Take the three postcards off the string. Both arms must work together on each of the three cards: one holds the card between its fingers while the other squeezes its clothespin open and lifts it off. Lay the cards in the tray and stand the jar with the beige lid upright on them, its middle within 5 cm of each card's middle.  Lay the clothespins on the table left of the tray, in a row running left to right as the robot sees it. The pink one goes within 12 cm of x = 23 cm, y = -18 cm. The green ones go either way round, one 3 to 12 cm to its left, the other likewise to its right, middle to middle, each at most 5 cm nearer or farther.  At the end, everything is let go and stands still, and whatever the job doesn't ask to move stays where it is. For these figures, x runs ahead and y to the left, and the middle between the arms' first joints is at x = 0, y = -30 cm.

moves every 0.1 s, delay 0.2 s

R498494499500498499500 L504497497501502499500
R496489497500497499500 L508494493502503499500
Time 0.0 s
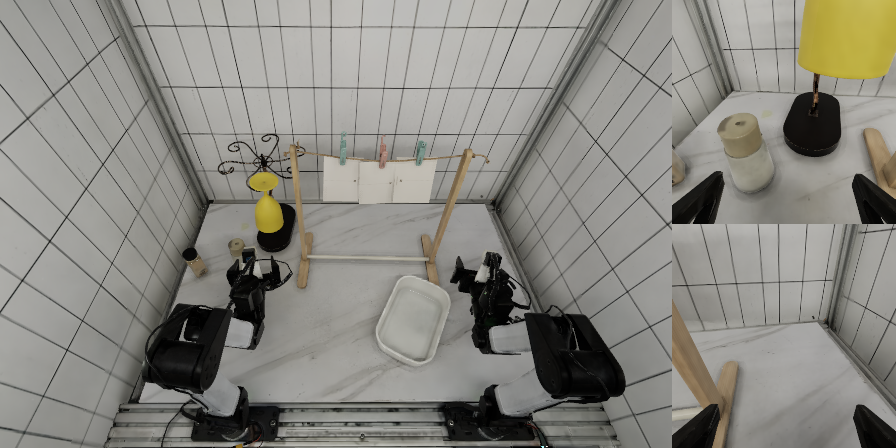C550 R599692380517515597598500482092 L436694380481519596598506518092

R490472492499493497494 L519484483505508497491
R485456489499489496494 L529471476509512496491
R477442486498484494490 L542459469513518493485
R472439486494480493493 L549455466514521492490
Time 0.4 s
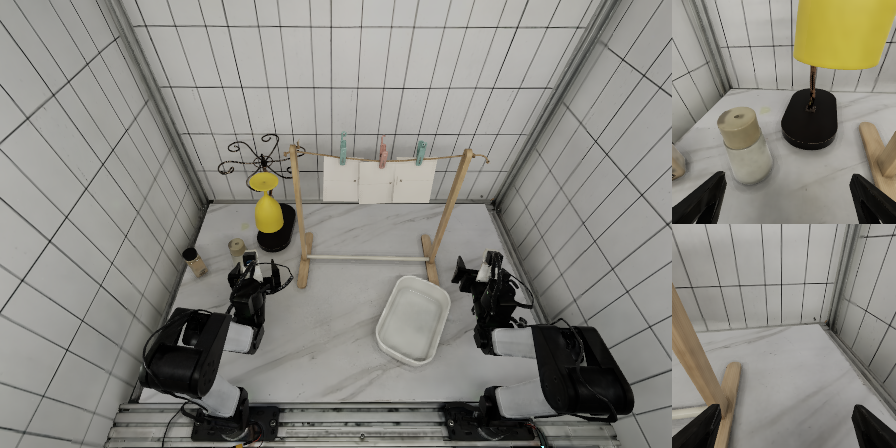C550 R597685378514513598599499486087 L440693375486517597599505514084

R467445489490478491490 L556458473513523491486
R463453492486476491493 L560462481512524491491
R458460498484476490492 L563468493510523492490
R455461501485475490500 L565466500511522491495
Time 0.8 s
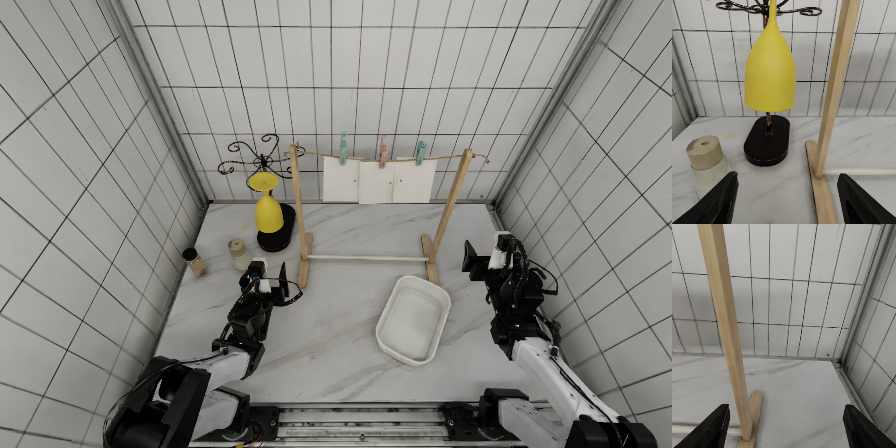C550 R590657375497507600600492504074 L456678367509501600600498491066

R450458503487474490494 L568456510515522490493
R449456506488474490500 L569448515518522488495
R449454509489474490495 L569444519519521487493
R449452510491474490500 L570443519519522486500
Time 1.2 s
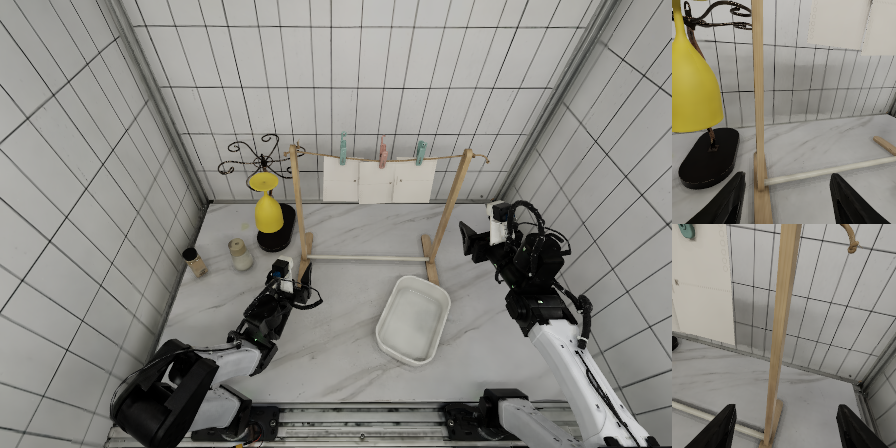C550 R577638378475517595595484527067 L477674369532495595595495468057

R449452509492475490495 L571443520519522487493
R448452508492475490500 L572446519518523487495
R453458505492477491495 L572449518517523488493
R459464503492479492500 L572452517516524489500
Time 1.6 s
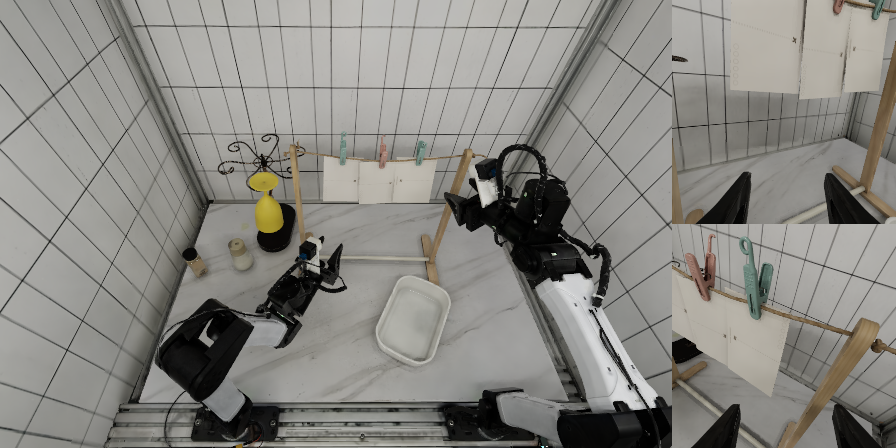C550 R562618384455524586584477550061 L499662379549477584585492449049

R470482498492483493500 L565458515515522490495
R477493495492487494500 L558463512513520492500
R486505491492491496500 L543474506509516494500
R491507491494494497500 L531480501507513496500
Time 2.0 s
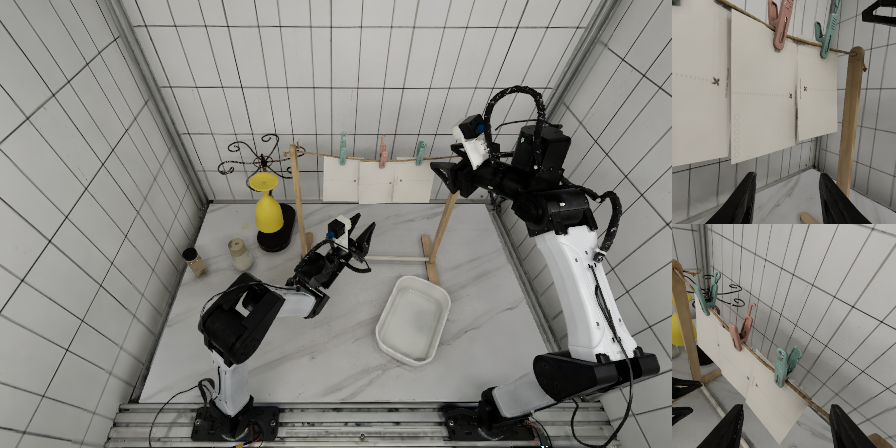C550 R553605388445528579574473562058 L518652386560463571574494433043

R494506492496496499500 L518487498504509497500
R494502494498496499500 L511491497502506498500
R495499495499497500500 L507494497501504498500
R495498495500497500500 L506494498501503498500
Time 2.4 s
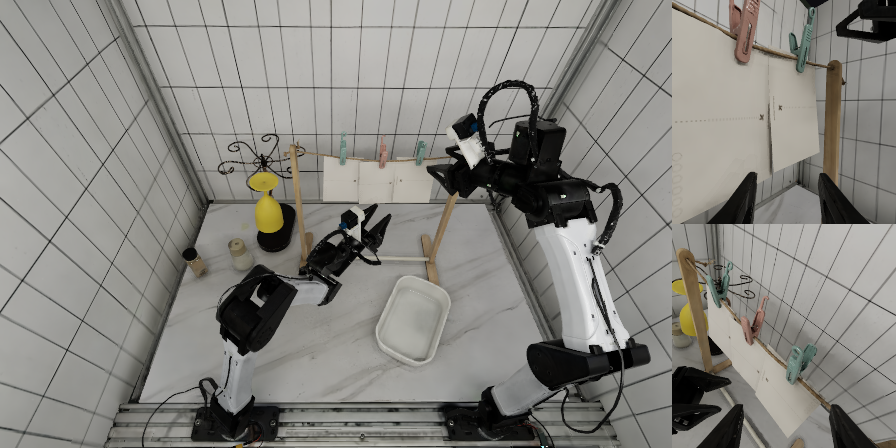C550 R551607387443534575571475566058 L527647389566457562567496426042

R495498496 L505494498501503498500
R496498498 L505494498501503498500
R498498499 L504495498
L503497499
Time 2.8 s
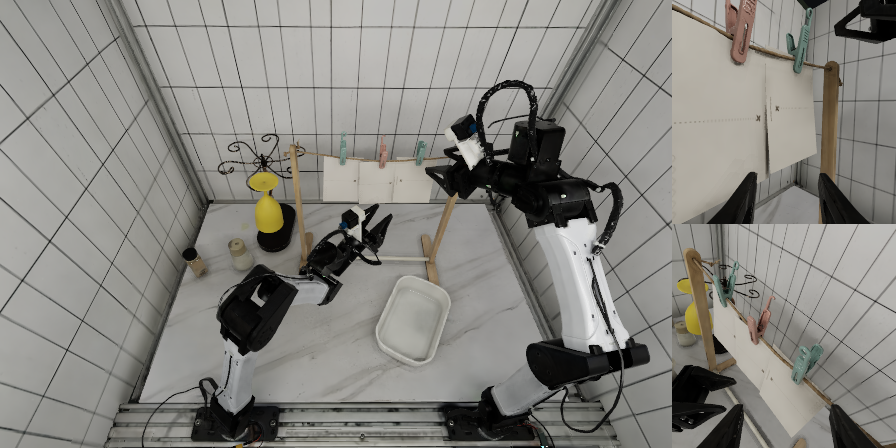C550 R550607386441534573569475568058 L527647388566456560566496425042

L501498499
hold
hold
hold
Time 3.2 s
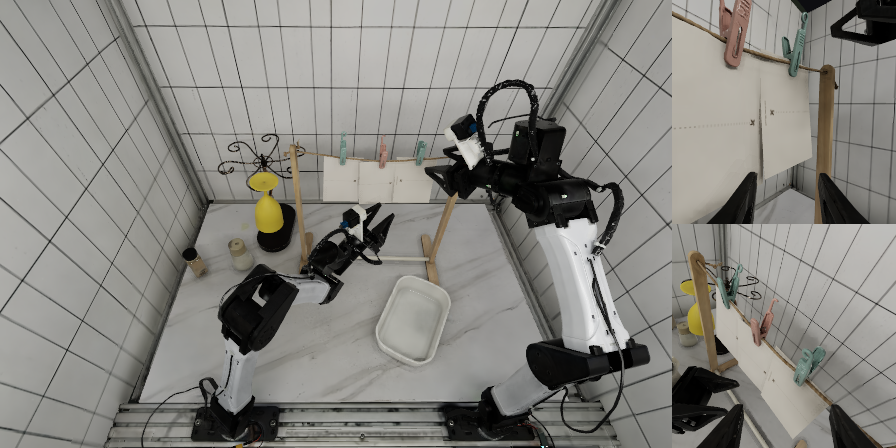C550 R550607386441534573569475568058 L528646388567455559564495424042

R500501506500499500500 L502500510501501500500
R499501510500498500500 L504502521501502500500
R498502514500497500500 L506503529500503501500
R499503515499497500500 L504507533499503501500
R499503514499497500500 L504508532498504502500
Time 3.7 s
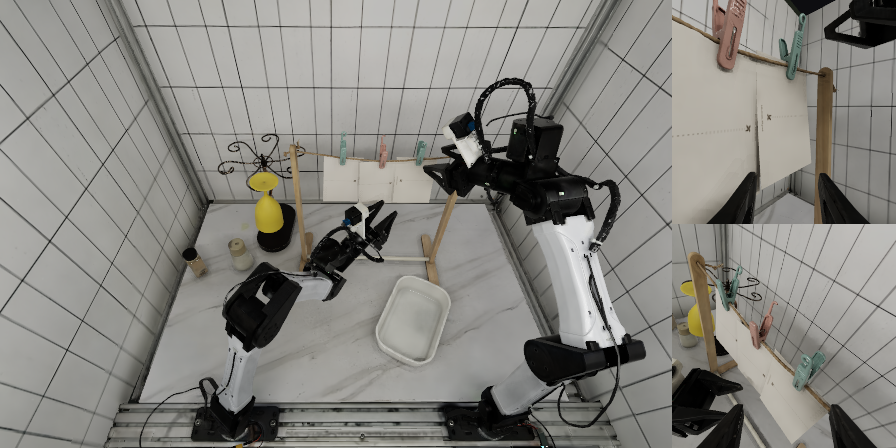C550 R549606387439533572568475569058 L531645390568453556562496422042

R501501513500497500500 L507509529498505502500
R501502512499497500500 L513510520497507503500
R502502511 L515509512496508503500
R502502509499498500500 L513509507496507503500
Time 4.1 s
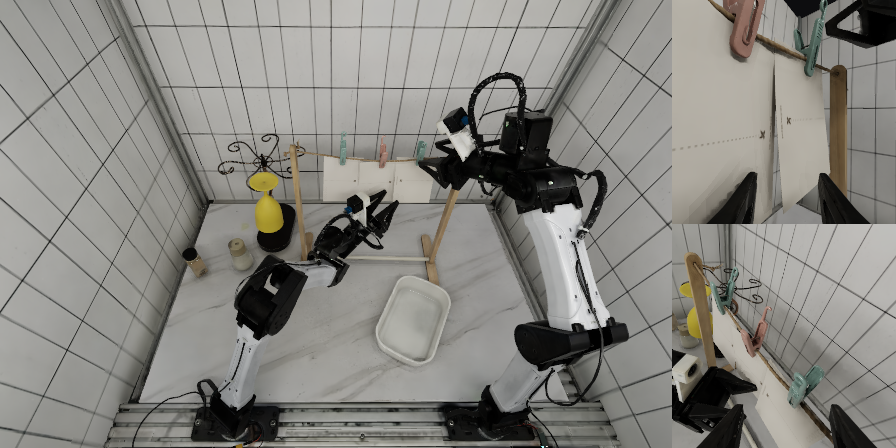C550 R547607392437533570565475572058 L533645399570451553559497419042

R502504508499498500500 L511508505497508502500
R502503508 L510509505497509502500
R502503509499498500500 L510510506497510502500
R503503507 L505509506496507502500
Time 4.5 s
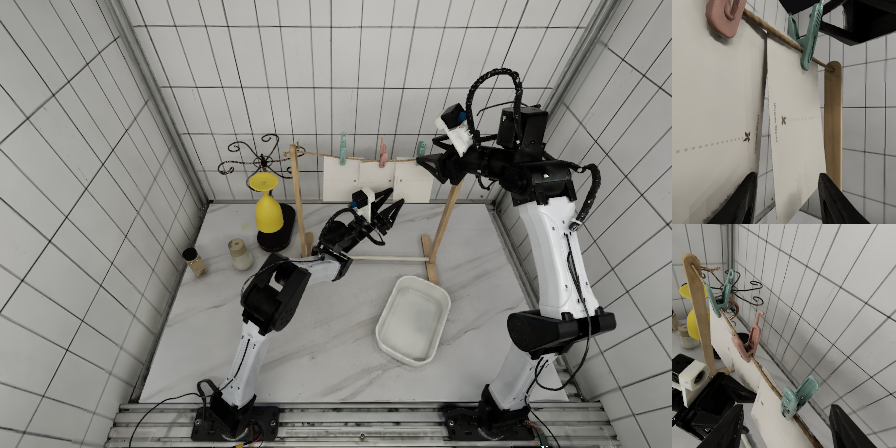C550 R546607395435533568563475573058 L537645400574451547552497415042

R504504504 L501508507497512502491
R505505501 L498507508497517501491
R505502500 L497506509497522501491
R505502501 L496508507497524501495
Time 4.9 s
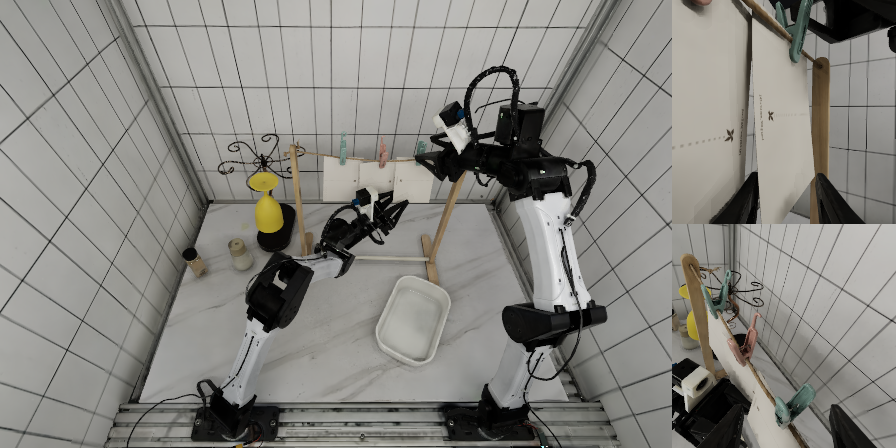C550 R546607397433533567562475575058 L541645400580451535539498408034

R505502501 L498507502497525501492
R504502501 L499505499498524501494
R502501501 L499504498498522502492
L498504499499521502495
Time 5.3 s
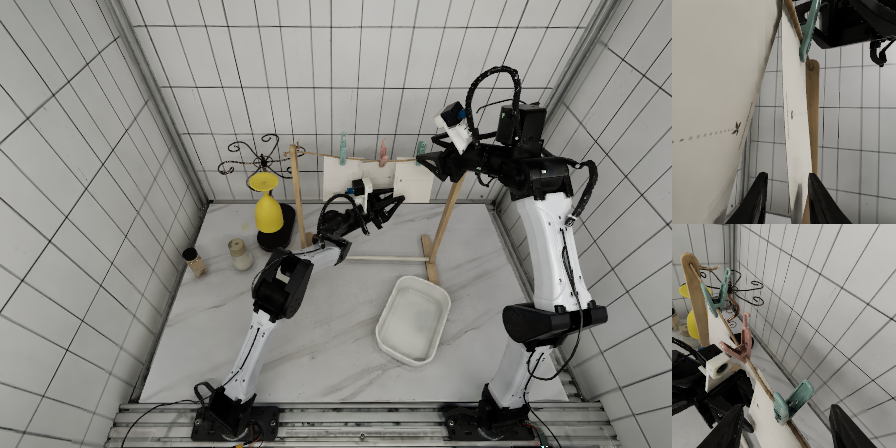C550 R547608397433533567562475574058 L540646403585450519520498402026

L496504501498520502492
L496506503498519502494
L496509505495513503500
L497509506494507504500
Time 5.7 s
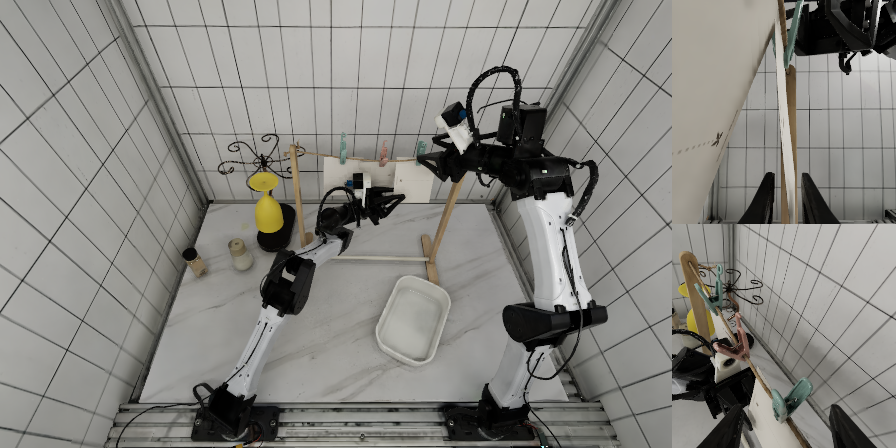C550 R547608397434534567562476574058 L541644401586449495496503400015

L498508507493503504500
L497505508494501503500
L496503509495499502500
L496503510495499501500
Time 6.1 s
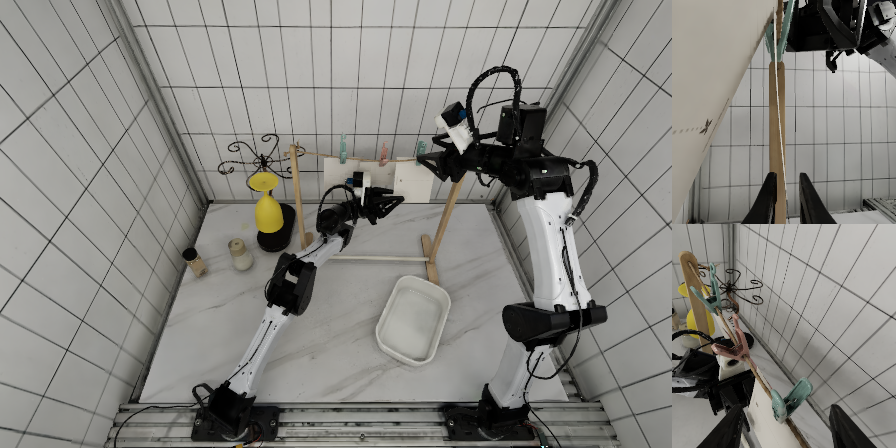C550 R547608398434534567562476574058 L541645400586451490489502401015

L497503510496498501500
L497502508496499501500
L498502507497499500500
L499502505
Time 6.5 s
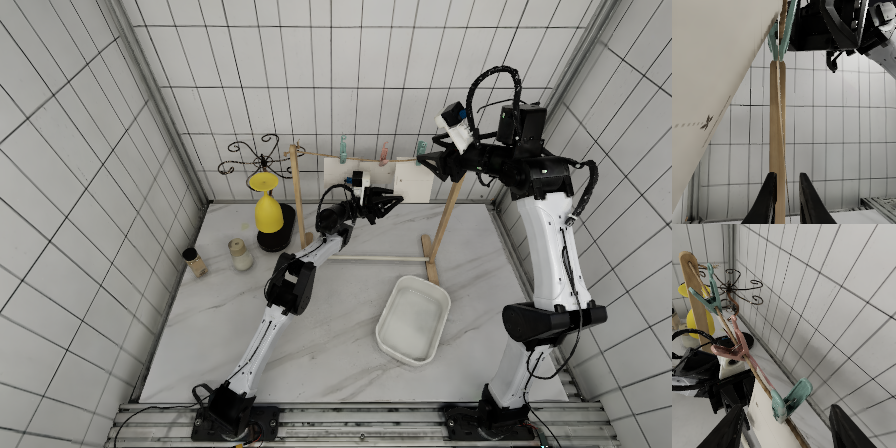C550 R547608398434534567562476574058 L540646401587451490489501401015

L500501503
L501501502
hold
hold
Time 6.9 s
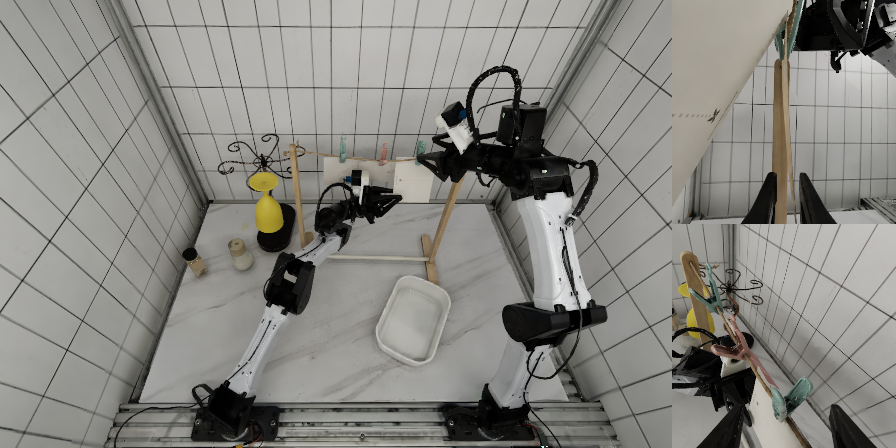C550 R547608398434534567562476574058 L540646402587451491489499401015

hold
hold
hold
hold
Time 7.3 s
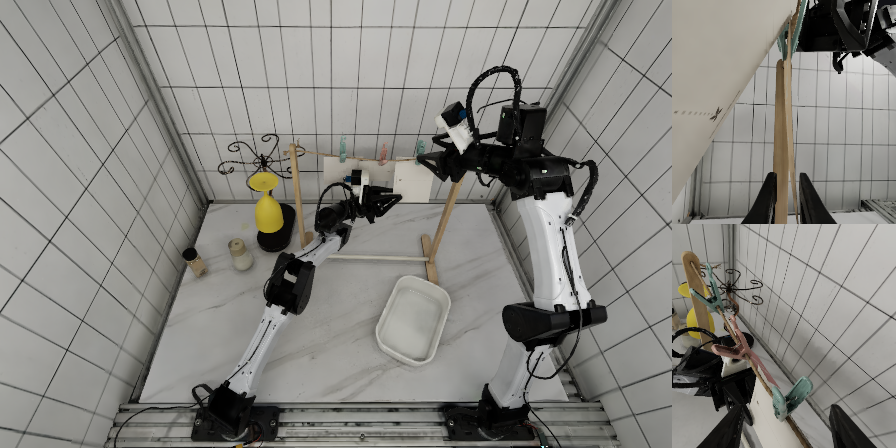C550 R547608398434534567562476574058 L540646403587451492490498401015

hold
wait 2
R496502503 L500499500
R492504507500499500500 L501499501
R490505510500498500500
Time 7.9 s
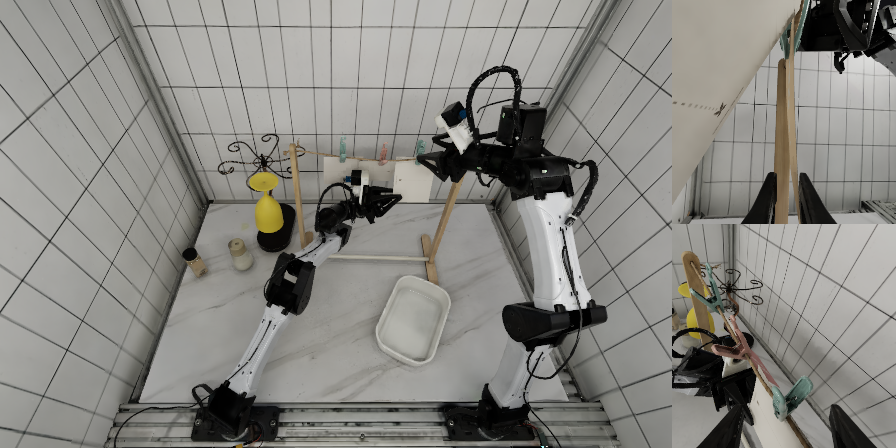C550 R547608398434534567562476574058 L540646403587451492490498401015

R489505511
R488504508
R488502504500497500495 L500500500500500501495
R489500503501497500495 L500500500500500501495
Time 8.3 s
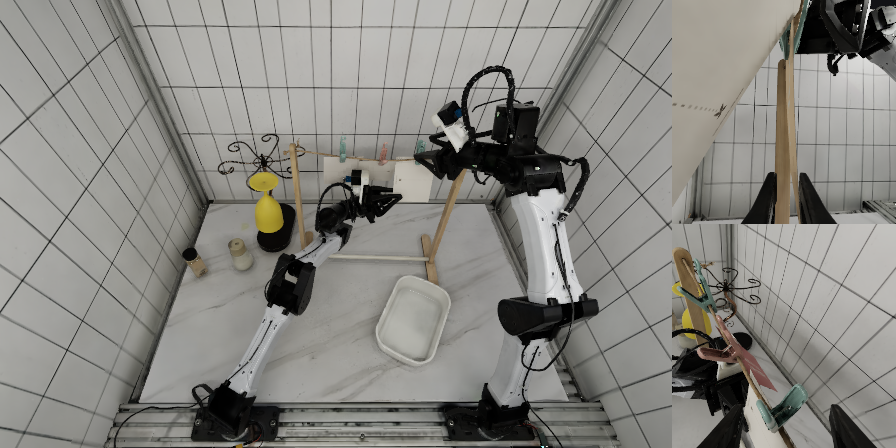C550 R545610401433534566562476575058 L540646403586450492490499401015

R492501501
R492505500
R492505499
R493505499 L500500500500500501495
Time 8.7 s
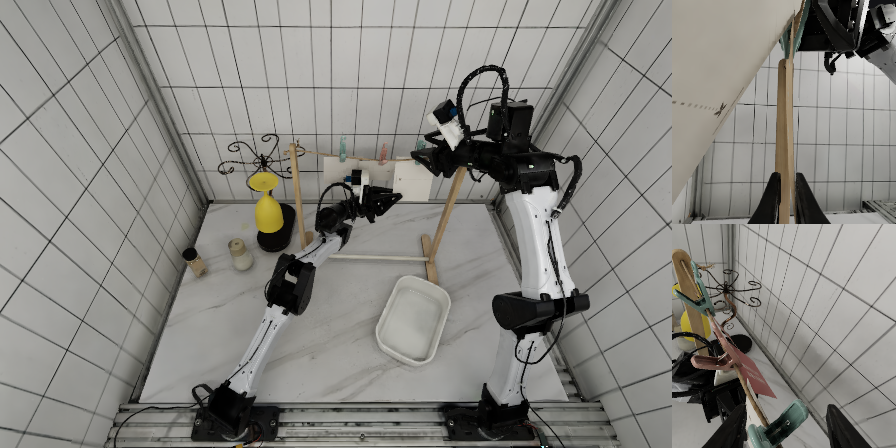C550 R544610403432533566561475575054 L540646403587451492490498401009

R493504499 L500501500500500501495
R494501498 L501502500
R494498498 L502502499
R494498498 L502502499
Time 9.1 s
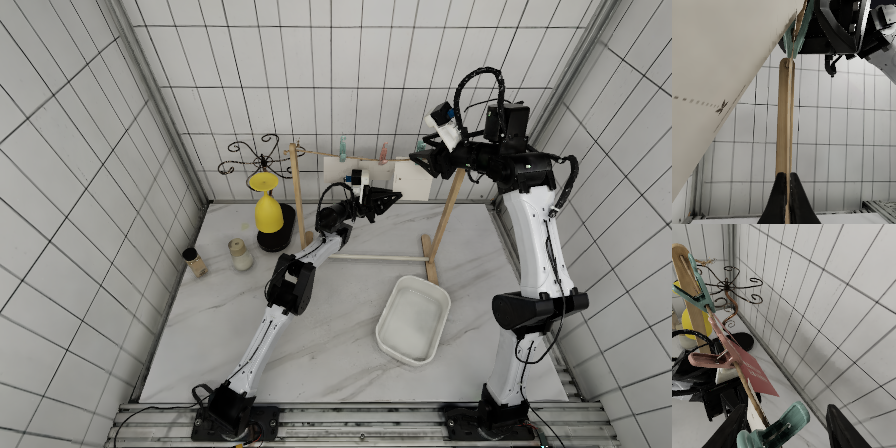C550 R544611403432535565561476576054 L540647404587451493490498401001

R495496497 L502502499
R497497498 L502502499
R500498499 L502502499
R501497498 L502502499
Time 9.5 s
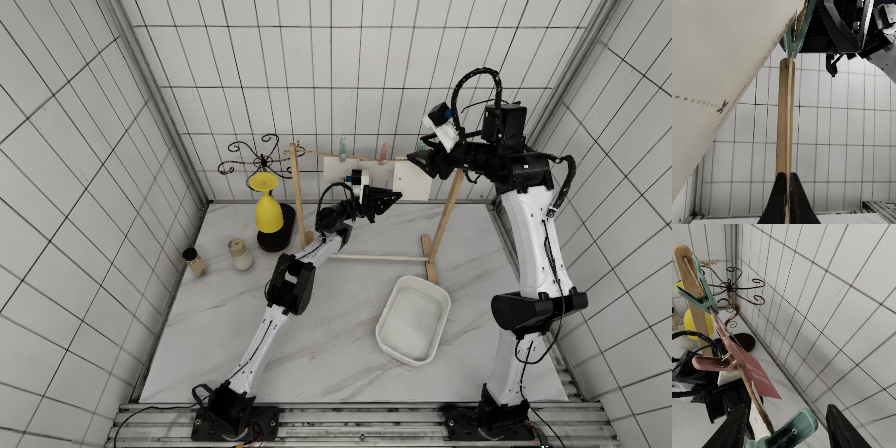C550 R542612403432535564560476577054 L540647404587451493490498401001

R501495497 L502502499
R501495497 L502502499
R501495497 L501502499
R501495497 L501502499
R501496497 L501502499
R501497498
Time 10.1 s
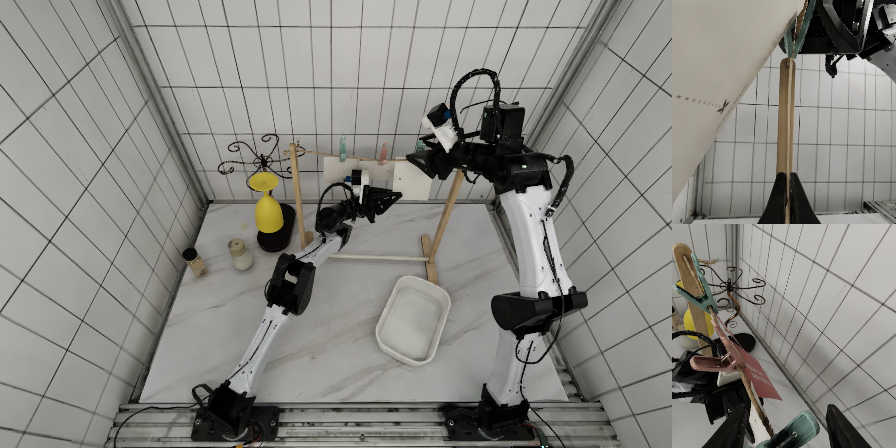C550 R542612403431534564560476577054 L540647404587450493491498400001

hold
hold
R500502501
hold
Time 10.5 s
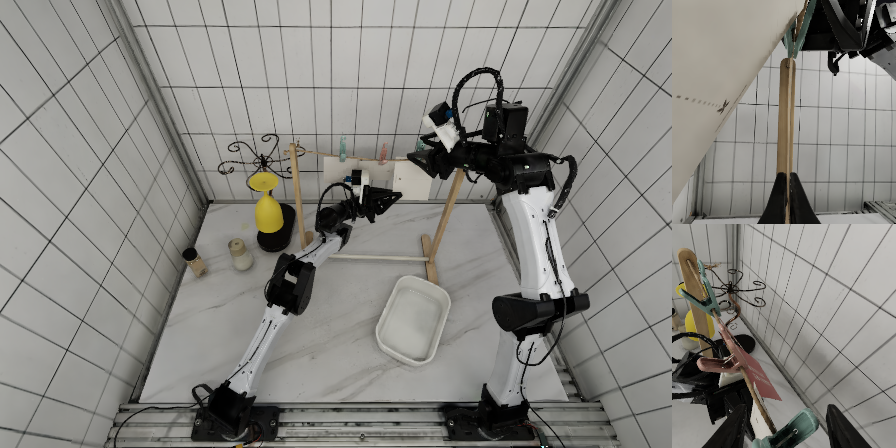C550 R542611403431534564559476577054 L540647404587450493491498400001

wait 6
R500500500500500500494
R500500500500500500494
R501500500500500500488
R500500500500500500489
R500500500500500500493
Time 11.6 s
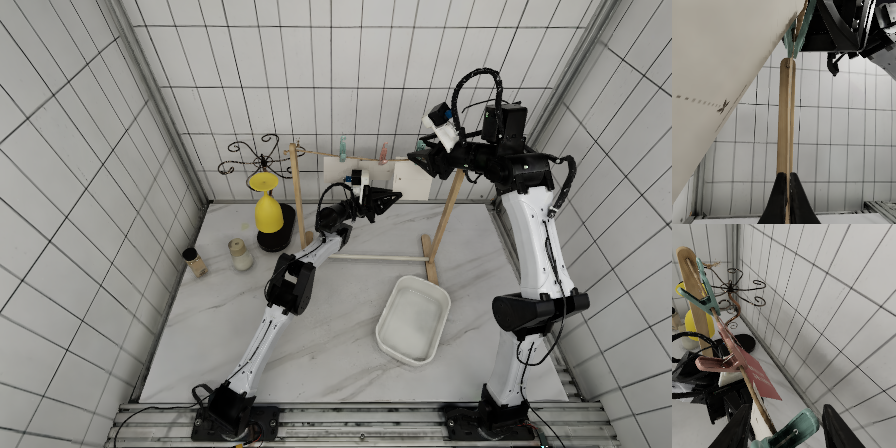C550 R542611403431534564559476577046 L540647404587451493491498400001

hold
hold
hold
hold
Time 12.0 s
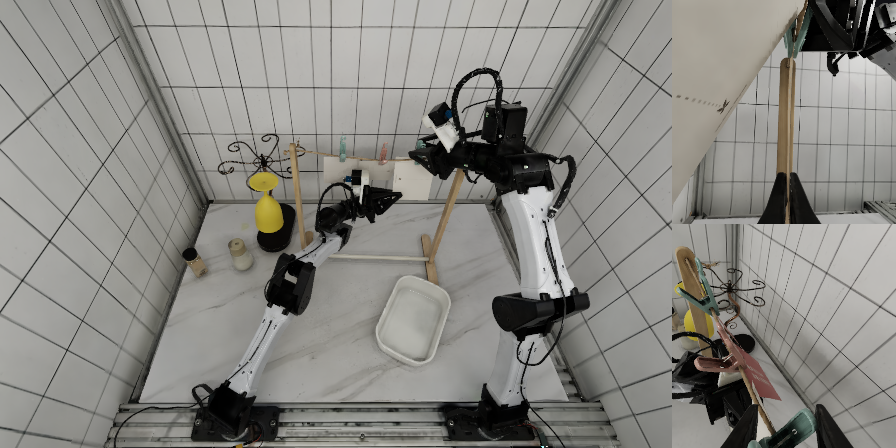C550 R542611403431534564560475576038 L540647404587451493491498400001

R500500500500500500494
R500500500500500500494
hold
hold
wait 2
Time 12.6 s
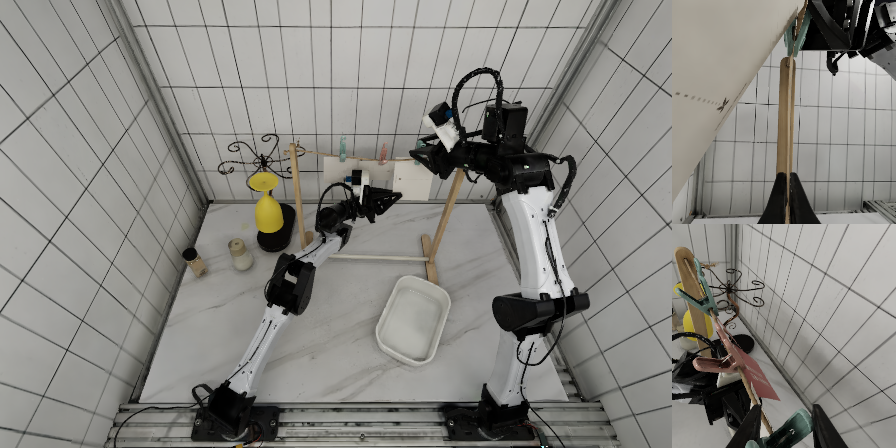C550 R542611403432534565560475576034 L540647404587451493491498400001

R500500499499500500494
R500500499499500500494
R500501499499500500494
R500502500 L498493500501499497500
R500502501 L496489500502498495500
L496489500502497495500
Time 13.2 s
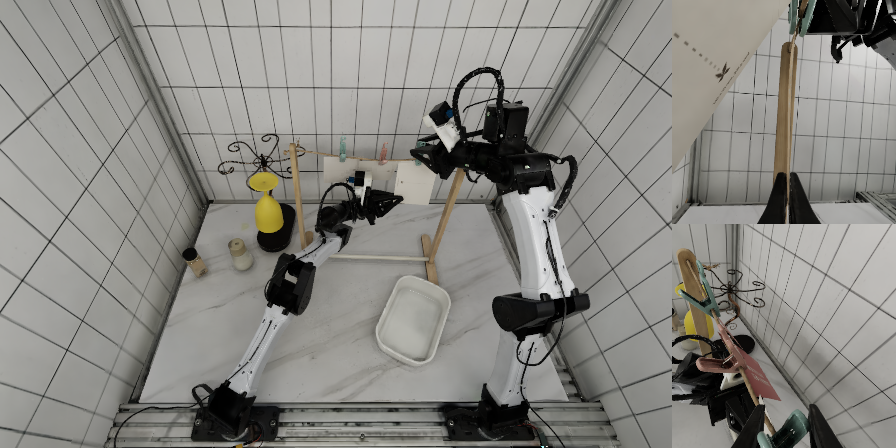C550 R542610402431533564560475576028 L542650404589455492488495401001

R500502501500500499494 L496489500502497495500
R500502502500500499494 L496490500502498495500
R500502502 L496491500502498496500
R500503503 L498493500502499497500
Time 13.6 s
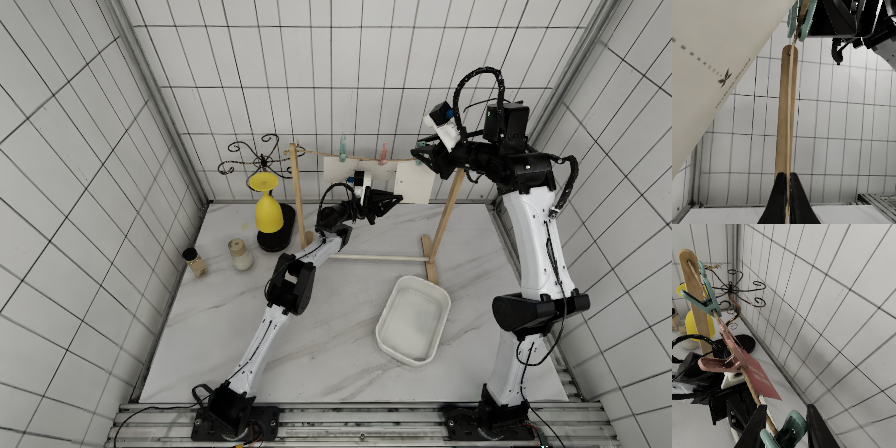C550 R543610402431534564560475576025 L541649404588454492489495401001

R499505504 L499496499
R499505504 L500498499
R499505504499500500494 L501503501
R499505504499500500494 L500503501
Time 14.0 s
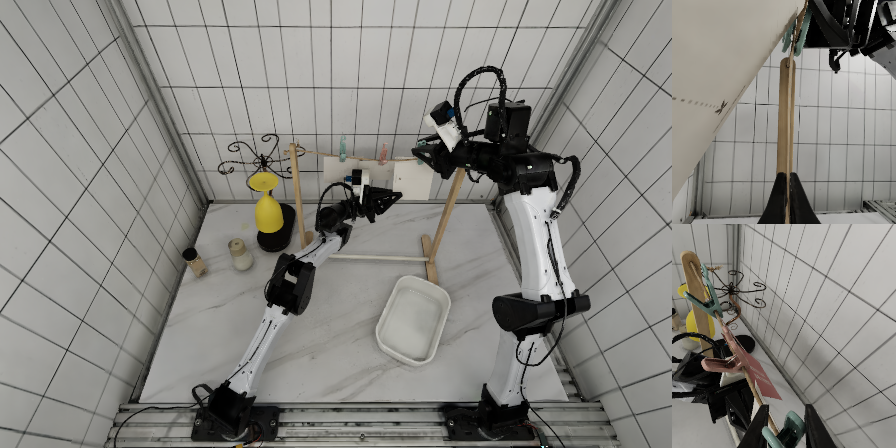C550 R543609402431533564559475576024 L540646404587451493490498400001

R500504504499500500495 L500503501
R500504503 L501503501
R500503503 L501503500
R500503503 L501503500
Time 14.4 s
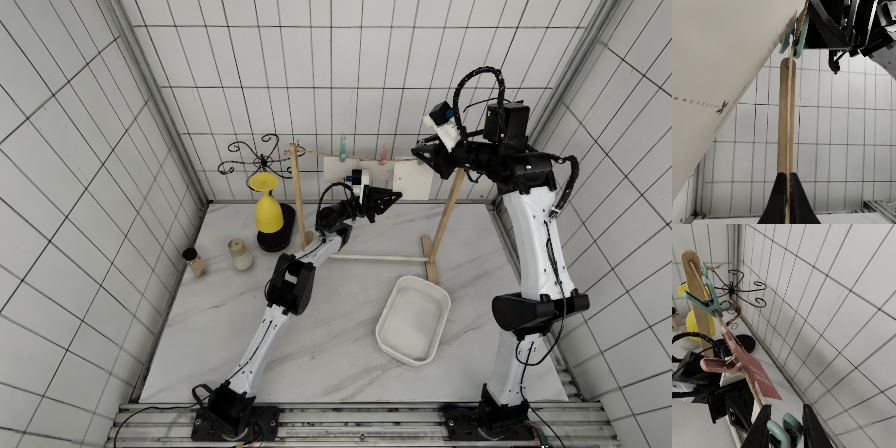C550 R542610402431534564559475577021 L540646404587451493490498400001

R501503503499501500504 L500503500
R500503502 L500503500
R501503502 L501503500
R501503502 L501503500
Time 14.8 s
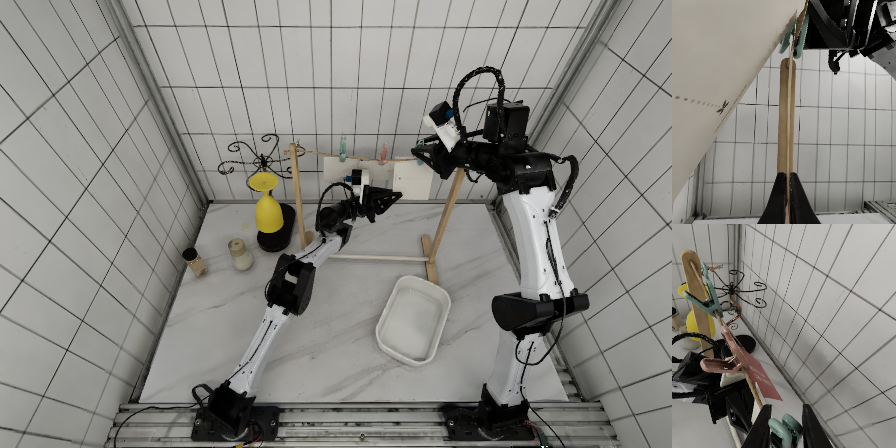C550 R542610402431533564559475577020 L540646404587450493491498400001

R501503502 L501503500
R501503502 L500503500
R501503502 L500502500
R500503502 L501503500
R500503502 L501503500
R500503501 L501502500
R500502501 L500502500
R500503501
R500503500
R500503500
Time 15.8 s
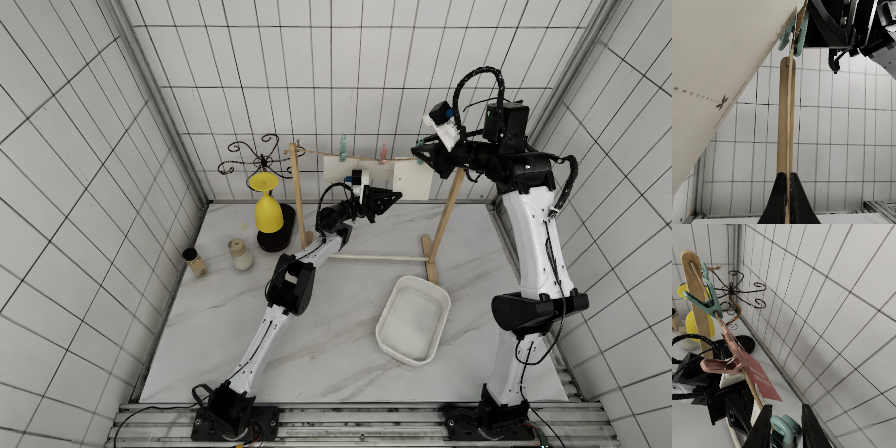C550 R542610402431533564559475577020 L540647404587451493490498400001

R500503500
R500503500
R500503500
R500503500
R500503500
R500503500
R500503499
R500503499
R500500499500502501500 L500499499
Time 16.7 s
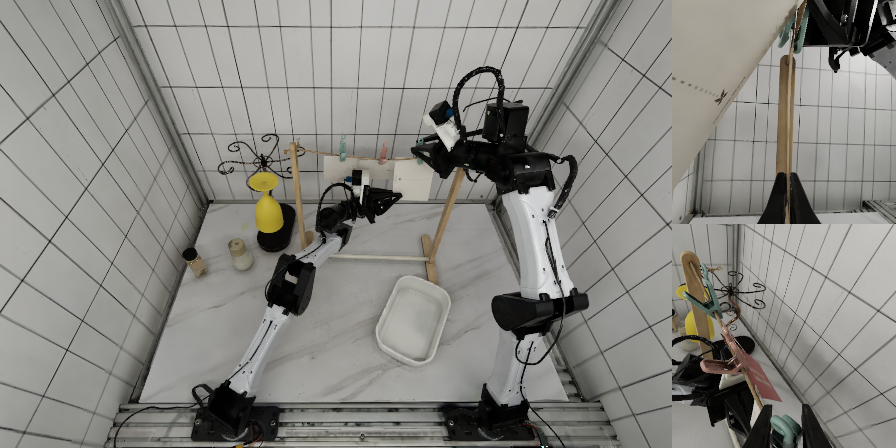C550 R542610402431533564559475576020 L540647404587451493490497401001

R500497498501503502500 L500500499
R501495498502505503500 L500501499
R501492498503506504500 L500502500
R501485497504507505500 L500503501
R500479495505507505500 L500505501
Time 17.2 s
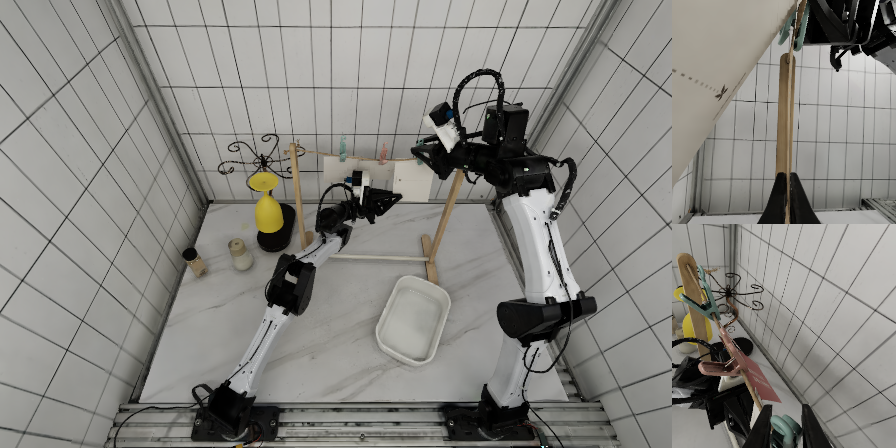C550 R542610402432531566562475575020 L540648404587451492490497401001

R500471492505507505500 L500509501
R500463489506506505500 L500513501
R500456485508505506500 L500517501
R501449482510504506500 L500519502
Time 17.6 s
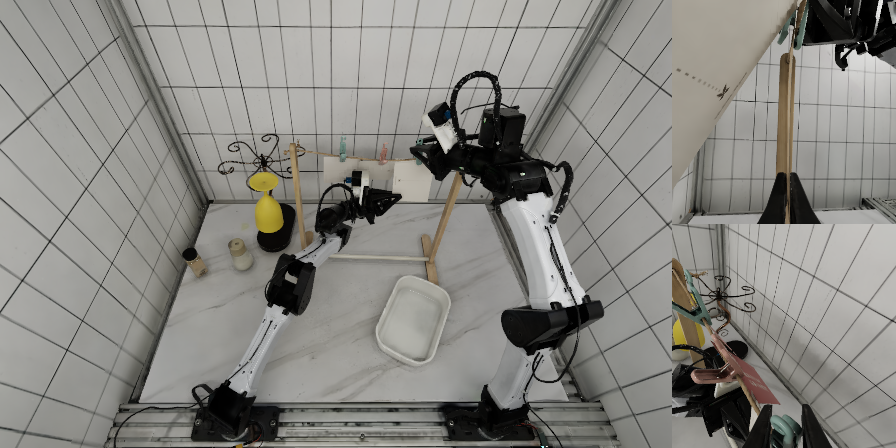C550 R542610403438531572568477569020 L540649404587451492490498401001

R502449476510502506500 L500517503
R502449473511501505500 L500514504
R501455472510500504500 L501511503
R502458474510499504500 L500508504
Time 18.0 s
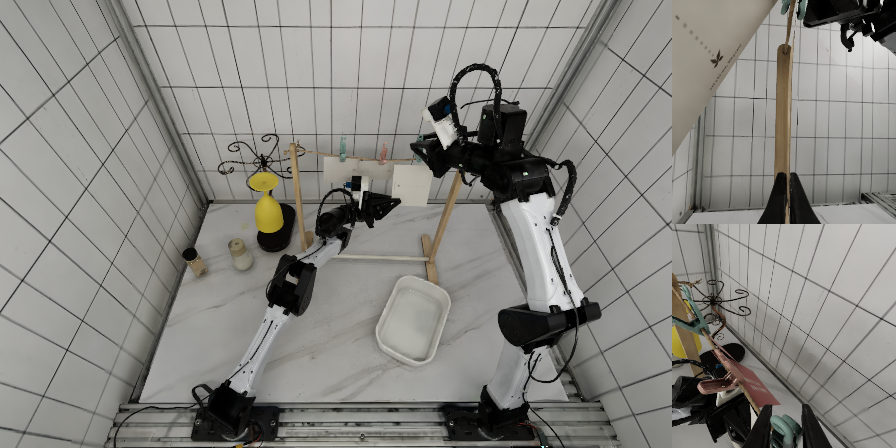C550 R541606401440530574572478566020 L540652403587452491489499401001

R502456472511499505500 L500506504
R503454470511498505500 L500506504
R503453467511498505500 L501506504
R503452467512498504500 L501506505
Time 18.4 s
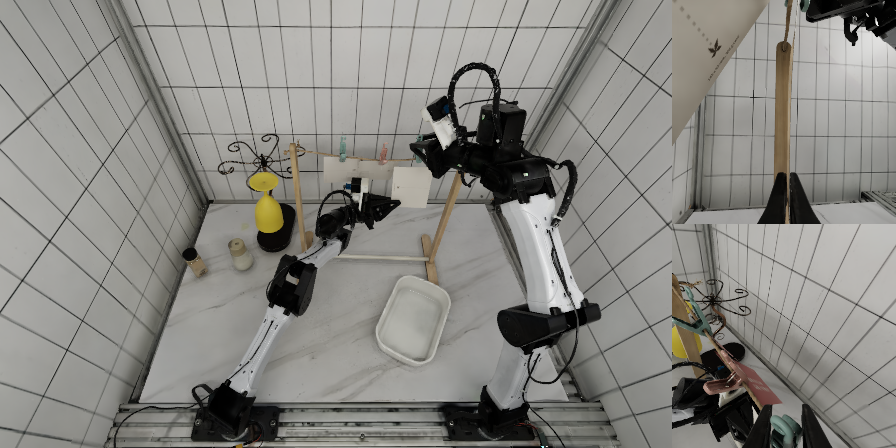C550 R541606400441531575572479566020 L540653403587452491489499401001

R503451467512498505500 L501505505
R503450467513498505500 L500502504
R503450470513498505500 L500497503
R504452473513498505500 L499494502
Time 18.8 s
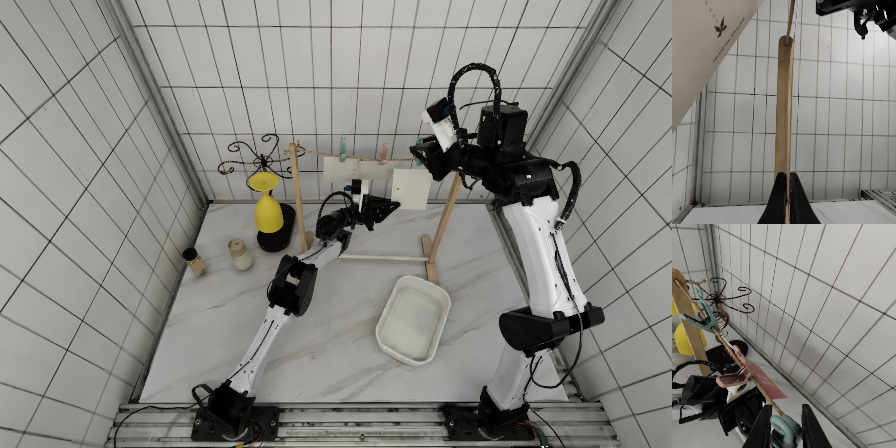C550 R540606397442533574572480566020 L540656403587452492489498401001

R504455476513498505500 L499494501
R504454477513498505500 L499494500
R504454477513498505500 L499495499
R504453477514498505500 L499495499
